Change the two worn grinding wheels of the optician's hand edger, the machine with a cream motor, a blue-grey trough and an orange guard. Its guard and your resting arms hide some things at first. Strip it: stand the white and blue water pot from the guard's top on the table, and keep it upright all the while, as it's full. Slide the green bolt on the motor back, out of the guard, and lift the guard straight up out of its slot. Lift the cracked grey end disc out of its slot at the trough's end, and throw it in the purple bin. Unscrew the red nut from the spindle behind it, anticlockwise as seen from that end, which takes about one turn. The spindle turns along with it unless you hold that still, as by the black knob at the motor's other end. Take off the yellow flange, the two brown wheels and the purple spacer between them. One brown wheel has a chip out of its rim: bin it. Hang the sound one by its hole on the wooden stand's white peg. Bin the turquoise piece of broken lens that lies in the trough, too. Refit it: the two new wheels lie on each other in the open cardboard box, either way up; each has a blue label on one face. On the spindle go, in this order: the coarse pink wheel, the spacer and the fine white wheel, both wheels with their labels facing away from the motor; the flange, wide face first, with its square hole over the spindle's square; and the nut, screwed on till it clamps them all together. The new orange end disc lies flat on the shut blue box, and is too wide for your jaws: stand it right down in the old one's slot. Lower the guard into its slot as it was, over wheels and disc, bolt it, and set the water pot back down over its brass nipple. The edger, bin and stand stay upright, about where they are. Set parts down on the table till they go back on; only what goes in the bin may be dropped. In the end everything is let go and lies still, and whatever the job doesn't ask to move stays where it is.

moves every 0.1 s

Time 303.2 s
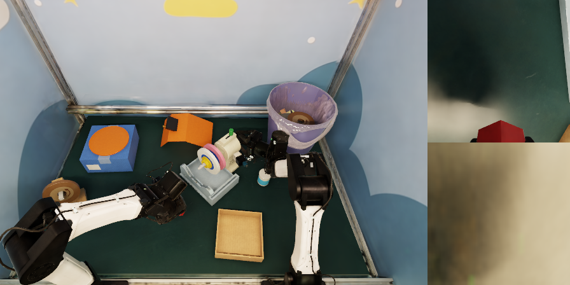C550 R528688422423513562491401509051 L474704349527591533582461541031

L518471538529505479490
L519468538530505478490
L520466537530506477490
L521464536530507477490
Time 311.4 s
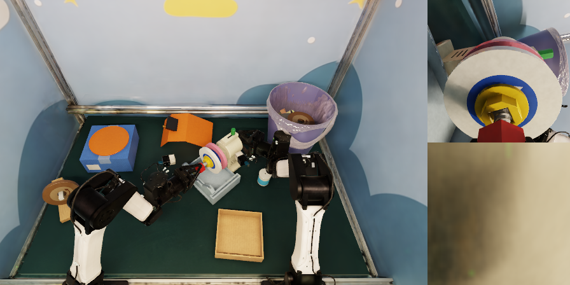C550 R530688422424513563491401509051 L492688384572505569518402489032

R494501498 L503502502511500514490
R494500498 L503502502508500510490
R494500498 L503502501504500507490
R494501498 L503502501502500504490
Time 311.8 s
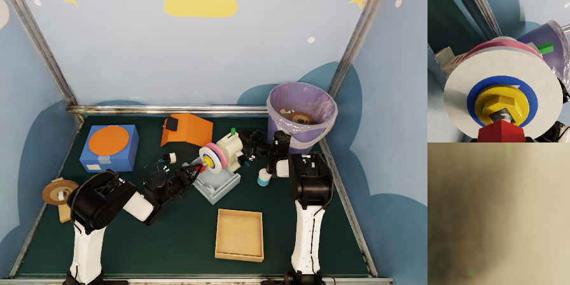C550 R530688422424513563491401509051 L492688384572505570526406480032

R494500498 L503502501
R494500498 L503502501
R494500498 L503502501
R494500498 L502502501
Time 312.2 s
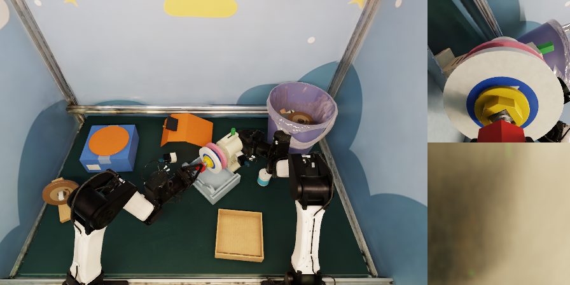C550 R530688422424513563491401509051 L492688384571505570527406479032

R494501498 L501502500
R494500498 L501502500
R494500498 L501502500
R494501498 L501502500
R494500498 L501502500
R494501498 L501502500
R494500498 L501502500
R494500498 L501502500
R494500498 L501502500
R494500498 L502502501
R494500498 L503502502
R494501498 L503502503515501516490
R494501498 L502502501531502532490
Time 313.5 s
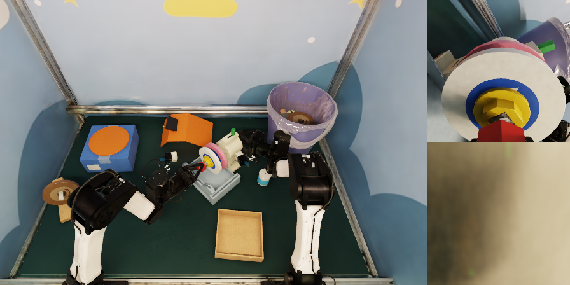C550 R530688422424513563491401509051 L493688385571506570530407477032

R494500498 L501502500544503545490
R494500498 L500502500551503551490
R494500498 L500503500555504555490
R494500498 L500503500556504556490
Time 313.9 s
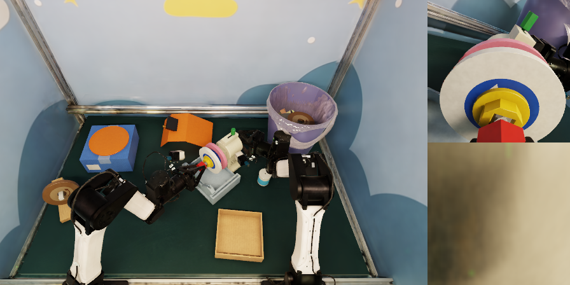C550 R530688422424513563491401509051 L493688385571505570564456438032

R494501498 L499503500557504557490
R494501498 L499504500557504557490
R494501498 L500504501541503542490
R494500498 L500503502526501526490
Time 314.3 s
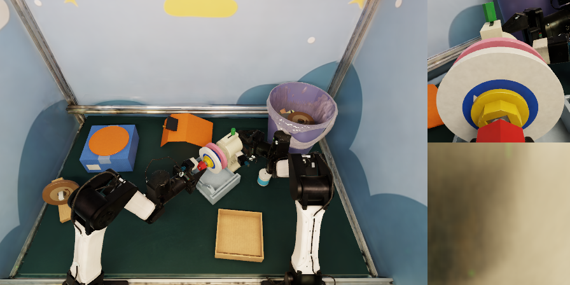C550 R530688422424513563491401509051 L494688385572505569568518429032

R494501498 L500504502529501529490
R494500498 L500504502538502538490
R494501498 L500503502548503547490
R494500498 L499503502553503552490
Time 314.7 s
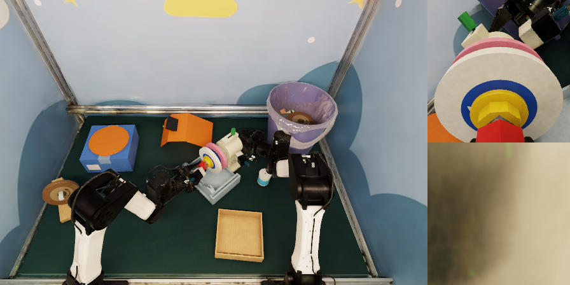C550 R530688422424513563491401509051 L494688385572505569550566443032

R494500498 L499503502557504556490
R494501498 L498503502558504557490
R494501498 L498502502559504557490
R494501498 L498502502561504559490
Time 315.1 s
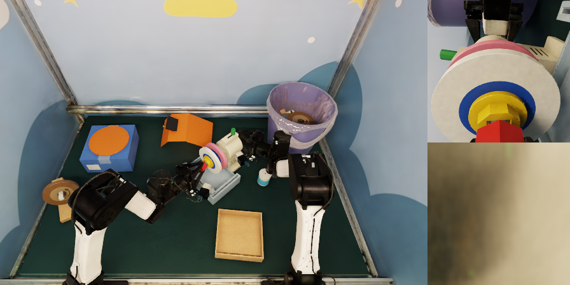C550 R530688422424513563491401509051 L494688385572506569508598483031

R494500498 L497502502544503542490
R494500498 L497501502530502528490
R494500498 L497501502518501517521
R494501498 L497501502509500508521
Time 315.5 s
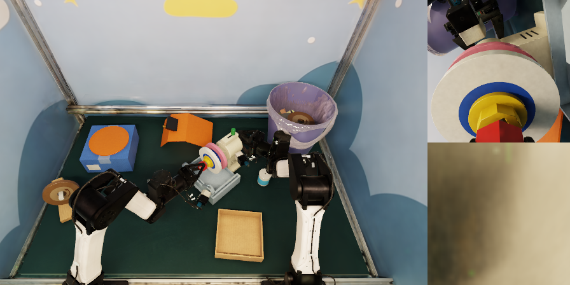C550 R530688422424513563491401509050 L495688385573506569474595519041

R494501498 L497501502504500503519
R494500498 L496503500
R494500498 L496504500
R494500498 L496504500
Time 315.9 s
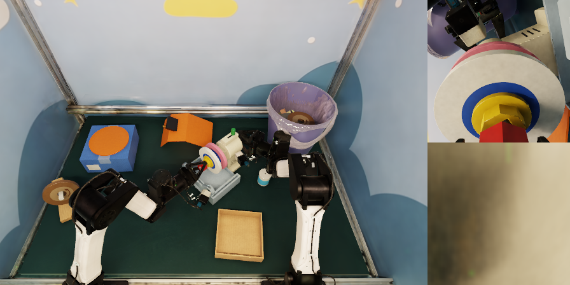C550 R530688422424513563491401509050 L495688385573506568472593522051

R494501498 L496503500499501499500
R494500498 L497502501499502499500
R494500498 L497501501482500483500
R495500498 L496501502466498468500
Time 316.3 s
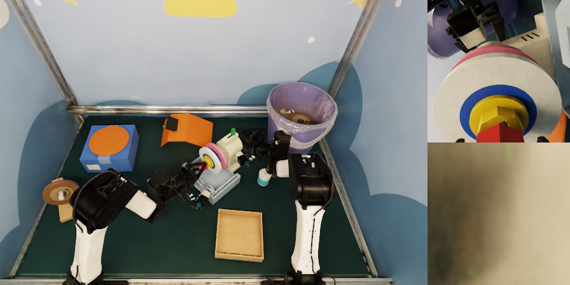C550 R530688422424513563491401509050 L495688385574506567478596516051

R494500498 L497500502452497455500
R494500498 L497500502445496449500
R494500498 L497500502442496446500
R494500498 L497500502440495444500
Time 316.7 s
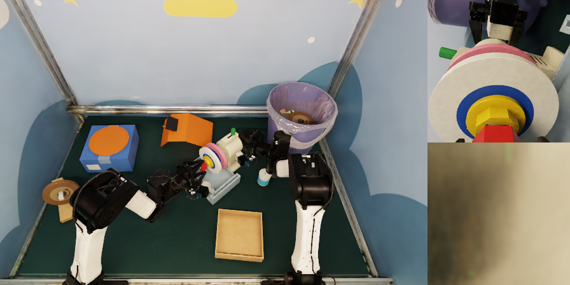C550 R530688422424513563491401509050 L495688385575506566522592468051

R494501498 L496500502439495444500
R494501498 L496500503438495443500
R494501498 L496500502438495443500
R494501498 L496500503438495443500
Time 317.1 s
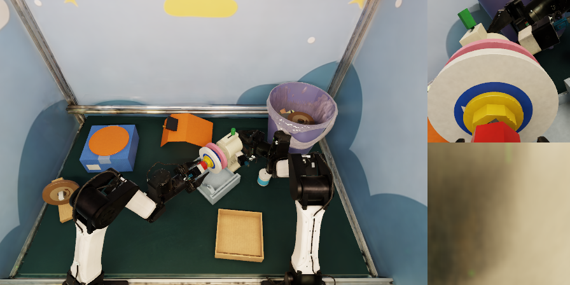C550 R530688422424513563491401509050 L495688385574505567560538430051

R494501498 L497500502438495443500
R494500498 L497500502438495443500
R494501498 L496500502438495444500
R494500498 L496500503439495444500
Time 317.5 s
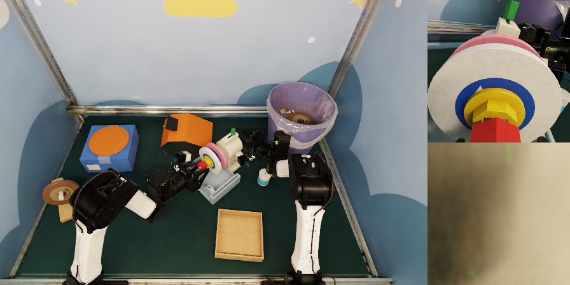C550 R530688422424513563491401509050 L495688385574506567565470430051

R494500498 L496500503439495444500
R494501498 L496500503438495444500
R494501498 L496500502455496459500
R494500498 L497500502472497475500
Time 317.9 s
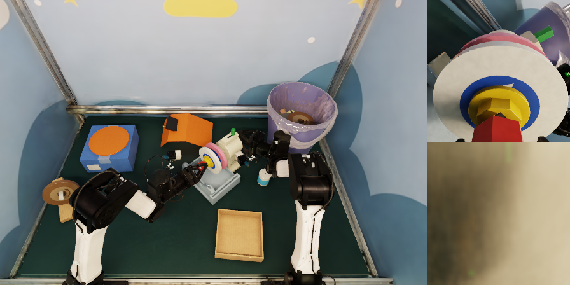C550 R530688422424513563491401509050 L495688385574506567535411470051

R494500498 L497500502485498487500
R494501498 L497500502492498493500
R494500498 L497500502495498497500
R494500498 L497501502497498498500
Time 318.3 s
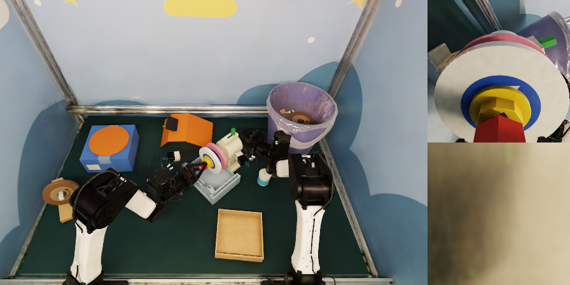C550 R530688422424513563491401509050 L495688385574506567527406478051

R494501498 L497500502
R494500498 L497500502
R494500498 L498500502
R494501498 L498500501
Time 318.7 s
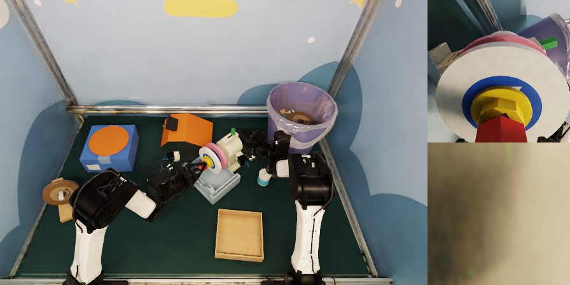C550 R530688422424513563491401509050 L495688385574507567527406480051

R495500498
R494500498
R494500498
R494501498
R494500498 L499498501
R495500498 L499498501499500499500
R494500498 L499498502498500498500
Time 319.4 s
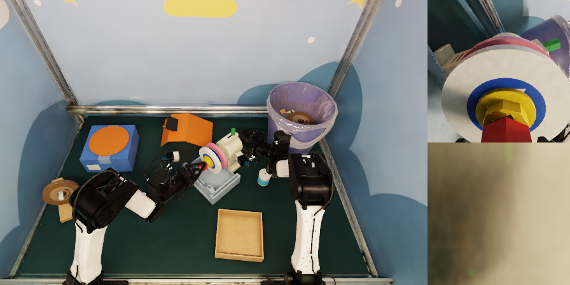C550 R530688422424513563491401509050 L494689386573507568527406481051

R494501498 L499497501498500497500
R494501498 L500496501498500497500
R494501498 L501496500
R494500498 L501496500500500498460
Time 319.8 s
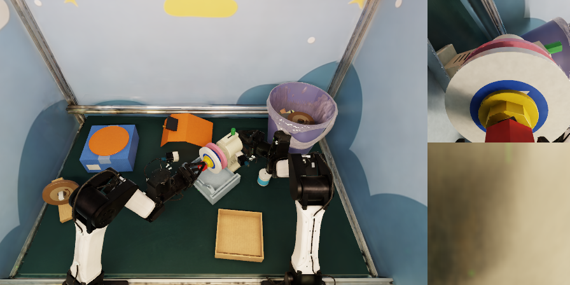C550 R530688422424513563491401509050 L494689386573507568526405482042

R494500498 L501496500500500498460
R494501498 L500499500499500499467
R494501498 L500500501499500500468
R495500498 L500501501499500500468
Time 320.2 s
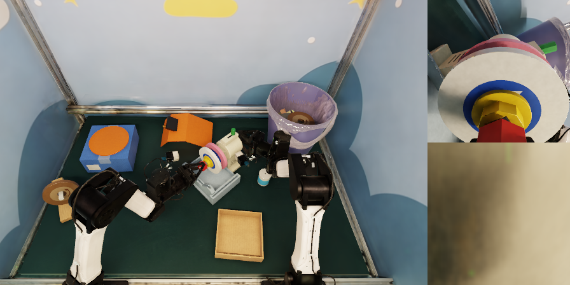C550 R530688422424513563491401509050 L494688386573506568525405482032

R494501498 L500500501499500500468
R494500498 L500501501516501516490
R494500498 L500500501533502532490
R494501498 L500500501547503545490
R494501498 L500500501554503552490
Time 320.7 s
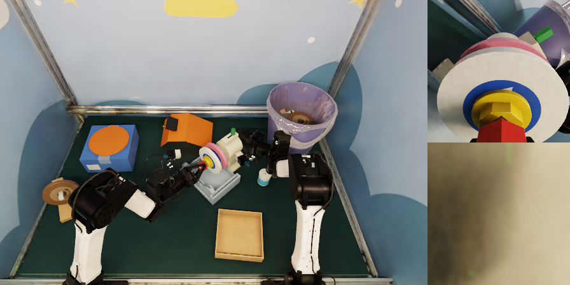C550 R530688422424513563491401509050 L494688386573506568542417463032

R494500498 L500501501558503556490
R494501498 L500501501560503558490
R494500498 L499501500562503559490
R494500498 L499501500563504560490
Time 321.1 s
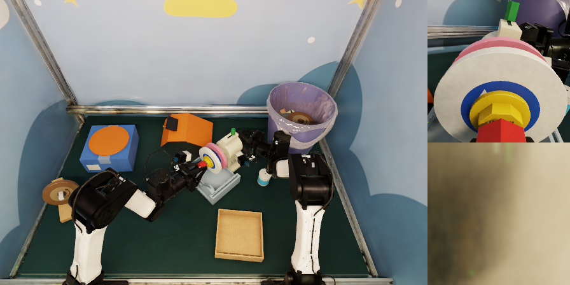C550 R530688422424513563491401509050 L494688386573506568567476430032

R494501498 L501501501547503544490
R495500499 L503501502531502529490
R495500499 L503501502535503533490
R495501499 L503501501544503542490
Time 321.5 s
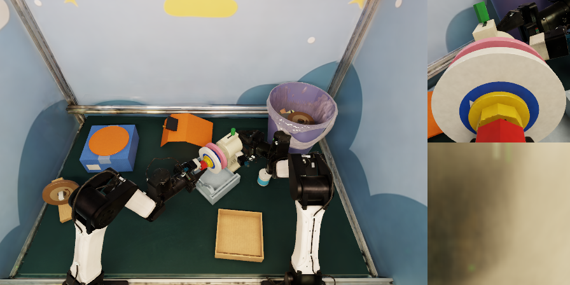C550 R530688422424512563491401509050 L494688386573506568562534430031

R495500499 L503501501553504550490
R495500499 L502501501558504555490
R495500499 L502501501562505559490
R496501499 L503501501564506561490
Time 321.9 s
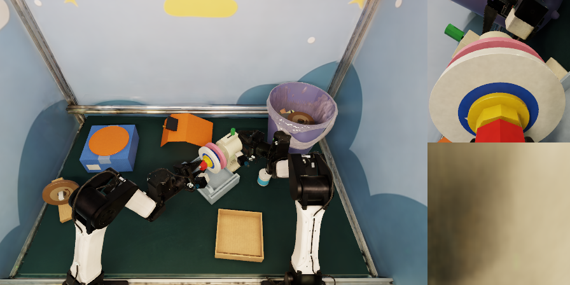C550 R530688422424512563492401509050 L494688387573506569536581454031

R496500499 L503501500564506560490
R496500500 L505501498566507563490
R496501500 L504500499551506548490
R497501500 L504500498533505531490
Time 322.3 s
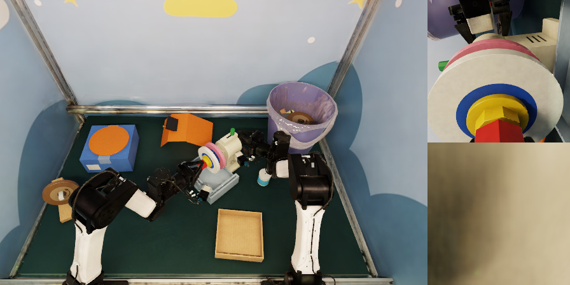C550 R530688422423512563492401509050 L494688387572507569486599505032

R497501500 L504500498522504520520
R497501500 L504500498515504513520
R497500500 L504500498510503508518
R497501500 L504499498506503504500
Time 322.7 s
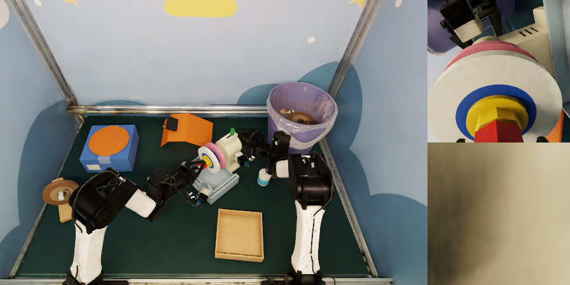C550 R530688422423512563492401509050 L494688387573507568473594519050

R497501500 L504500499503502501500
R497501500 L503499499
R497501500 L504500500
R497500500 L505500501
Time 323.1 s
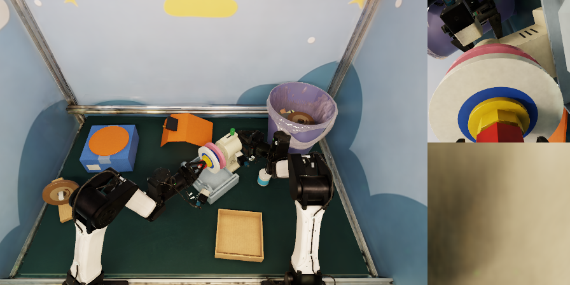C550 R530688422423512563492401509050 L494688387573507568471593522050

R497501500 L505500501483500483500
R497501500 L504499501467498467500
R497501500 L503499500453497454500
R497501500 L503500500445497448500
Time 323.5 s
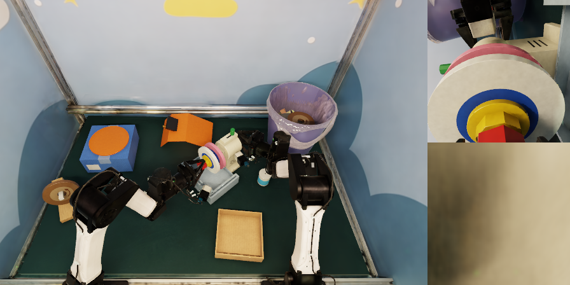C550 R530688422423512563492401509050 L495688387574506568491600501050

R497501500 L503500500441496444500
R497501500 L502501500439496442500
R497501500 L502501500438496442500
R497501500 L502501500438496442500
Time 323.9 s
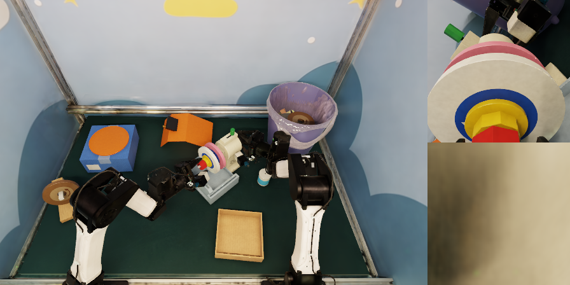C550 R530688422423512563492401509050 L495688387573506568544572446050

R497500500 L502501500438496441500
R497501500 L502501500438496441500
R497501500 L502501500438496441500
R497501500 L502501500438496442500
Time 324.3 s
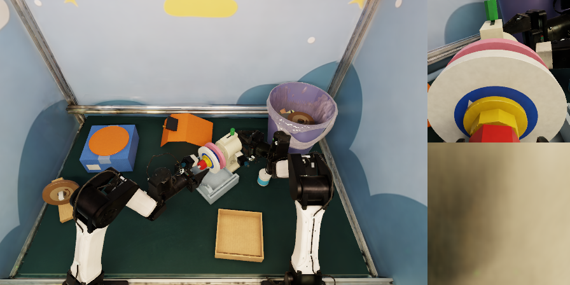C550 R530688422423512563492401509050 L495688387573506568568501427050

R497501500 L502501500438496442500
R497501500 L502501500438496442500
R497501500 L502501500438496442500
R497500500 L502501500438496442500
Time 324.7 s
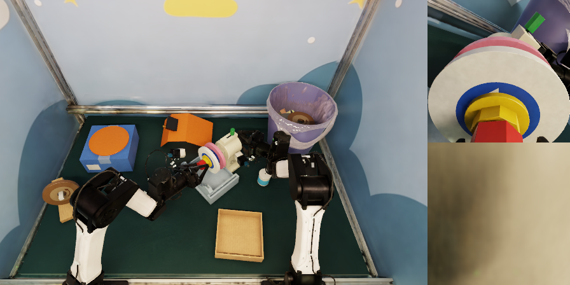C550 R530688422423512563492401509050 L495688387573506568556437446050

R497500500 L502501500454497457500
R497500500 L502501500471498473500
R497501500 L502501500484499486500
R497501500 L502501500491499492500
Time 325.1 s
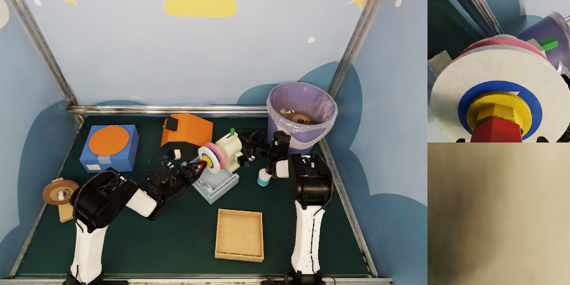C550 R530688422423512563492401509050 L495688387573506568531408476050

R497500500 L502501500494500495500
R497501500 L502501500496500497500
R497501500
R497501500
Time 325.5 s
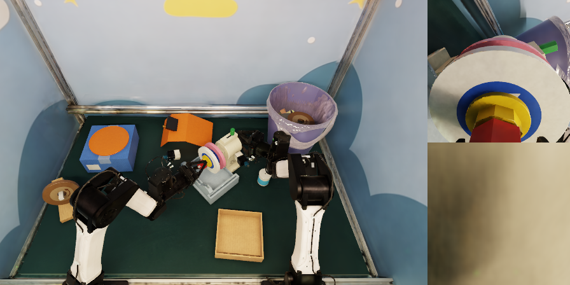C550 R530688422423512563492401509050 L495688387573506568527406479050

R497501500 L500502500
R497500500 L500502500
R497501500
R497501500
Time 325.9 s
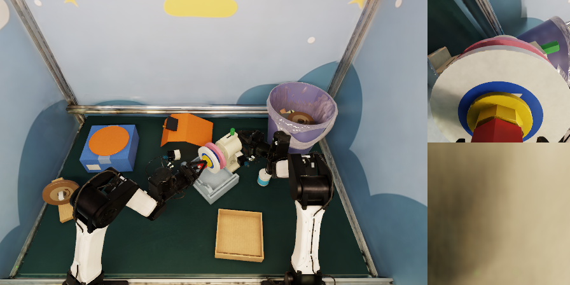C550 R530688422423512563492401509050 L495688387573507568527406480050

R497500500
R497501500
R497501500
R497501500 L498500502499500499500
R497501500 L496501503497500497500
R497500500 L496501502496501496500
R497501500 L495500502495501495500
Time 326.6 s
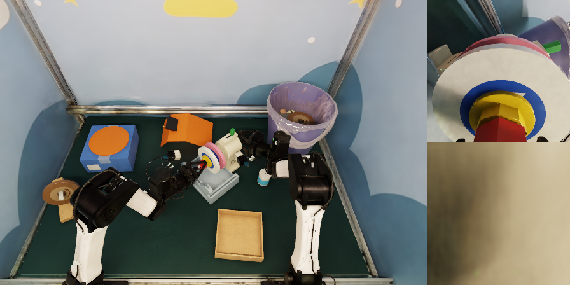C550 R530688422423512563492401509050 L495689387573507567526405481050

R497501500 L495499502494501494500
R497500500 L495499502494502494500
R497501500 L496499501495501495500
R497501500 L497499501497501497500
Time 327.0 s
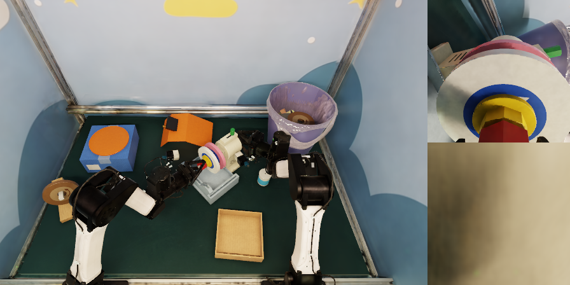C550 R530688422423512563492401509050 L494689388574507566522403486050

R497501500 L498499501498501498460
R497501500 L498499501499500498460
R497500500 L498500501499500499467
R497500500 L497500501499499499468
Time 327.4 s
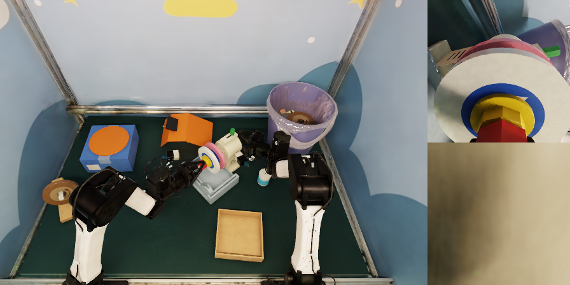C550 R530688422423512563492401509050 L494688387575507566520403487032

R497501500 L497500501500499500468
R497500500 L498500501
R497501500 L499500502
R497501500 L499500502517501515490
R497500500 L499500501534502530490
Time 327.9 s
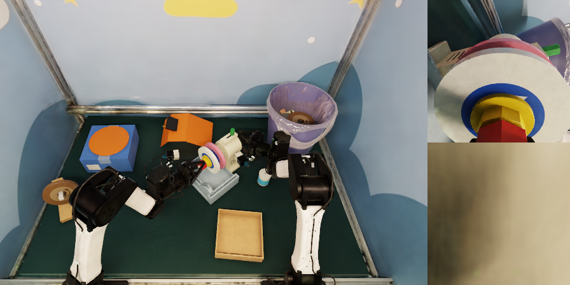C550 R530688422423512563492401509050 L494688387575507565525405481032

R497500500 L499500501548503543490
R497501500 L499500501556503549490
R497501500 L499500501560503553490
R497500500 L499500501563503555490
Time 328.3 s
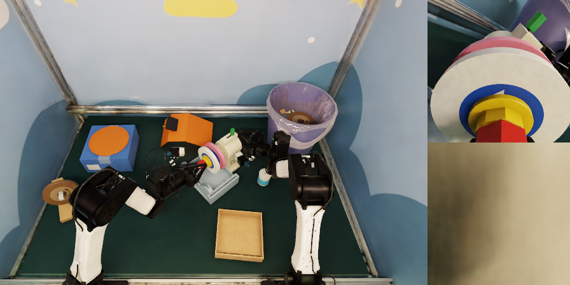C550 R530688422423512563492401509050 L494688388576507565553435445032

R497501500 L499500500564504556490
R497501500 L499500500565504557490
R497501500 L499500500549503543490
R497501500 L498500500532501527490
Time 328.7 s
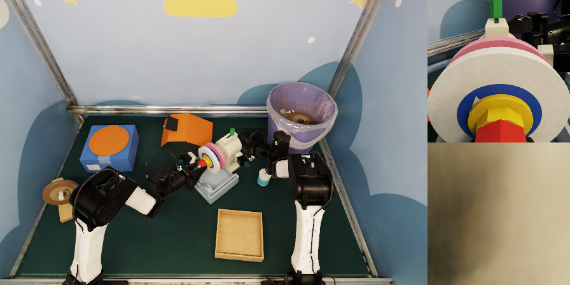C550 R530688422423512563492401509050 L494688388575506566565505424031

R497501500 L499500499519501516490
R498501500 L499500499513501511490
R498501500 L499500499510500508490
R498501500 L499500499508500507490
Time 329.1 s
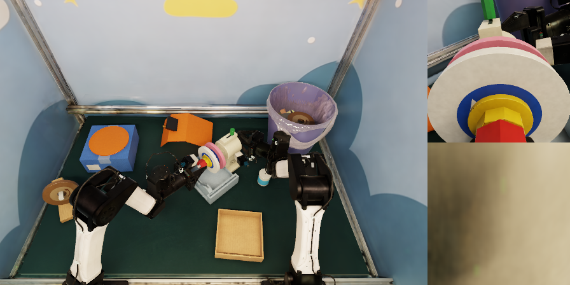C550 R530688422423512563492401509050 L494688388575506566564516425031

R498501500 L499500499507500506490
R498501500 L499500499505500504490
R498501500 L499500499504500503490
R498501500
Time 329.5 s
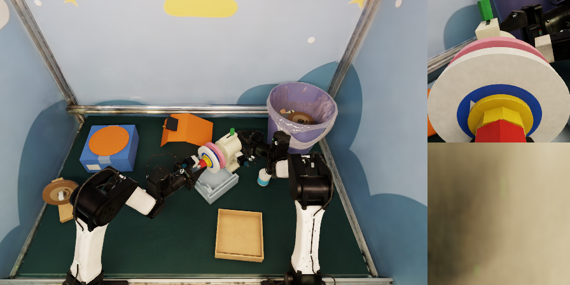C550 R530688422423512563492401509050 L494688388575506566564522426031

R498501500
hold
hold
hold
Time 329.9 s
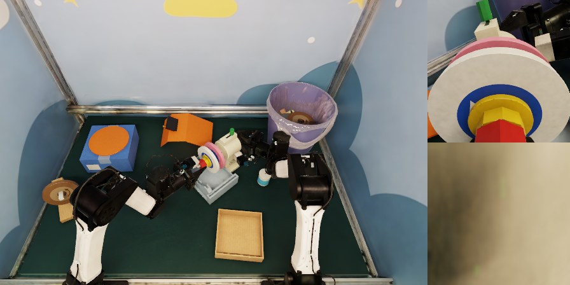C550 R529688422423512563492401509050 L494688388575505566564524427031

hold
hold
L501500498513502513490
L501500498528503526490
L501500498526503524490
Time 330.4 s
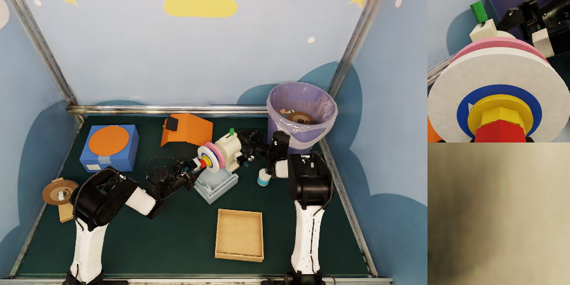C550 R529688422423512563492401509050 L494688388574505567561536429032

L501500498520502518490
L501500498515502514490
L501500498513502513490
L501500498513502512490
